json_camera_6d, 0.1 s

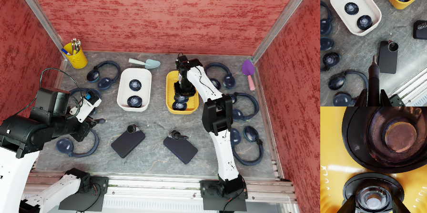R 115 -51 990, -7 48 88, 99 -6 11, 43. L -236 54 642, 29 1 96, 78 58 -24, 16. Camera 901, 1 -43 -90
{"right": {"position": [0.115, -0.051, 0.990], "rotation": [-0.104, -0.876, 0.471, 0.992, -0.058, 0.110], "gripper": 0.043}, "left": {"position": [-0.236, 0.054, 0.642], "rotation": [0.554, -0.817, -0.161, 0.781, 0.577, -0.239], "gripper": 0.016}}

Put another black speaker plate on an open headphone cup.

{"right": {"position": [0.120, -0.095, 0.919], "rotation": [-0.105, -0.952, 0.289, 0.993, -0.084, 0.082], "gripper": 0.025}, "left": {"position": [-0.197, 0.080, 0.634], "rotation": [0.522, -0.802, -0.290, 0.761, 0.592, -0.265], "gripper": 0.000}}
